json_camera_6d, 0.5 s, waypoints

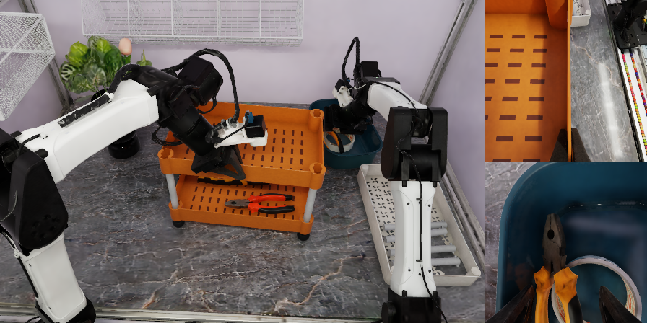R 258 -93 1092, -30 29 91, 95 8 29, 64. L -7 21 740, 63 60 50, -13 71 -69, 2. Camera 768, 1 -69 -72
{"right": {"position": [0.258, -0.093, 1.092], "rotation": [-0.011, -0.955, 0.296, 0.954, 0.079, 0.290], "gripper": 0.064}, "left": {"position": [-0.007, 0.021, 0.740], "rotation": [0.767, -0.370, -0.524, -0.130, 0.710, -0.692], "gripper": 0.002}}

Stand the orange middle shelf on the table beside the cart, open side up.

{"right": {"position": [0.258, -0.093, 0.980], "rotation": [-0.185, -0.968, 0.171, 0.909, -0.102, 0.405], "gripper": 0.064}, "left": {"position": [-0.009, 0.003, 0.717], "rotation": [0.780, -0.376, -0.501, -0.121, 0.694, -0.710], "gripper": 0.000}}
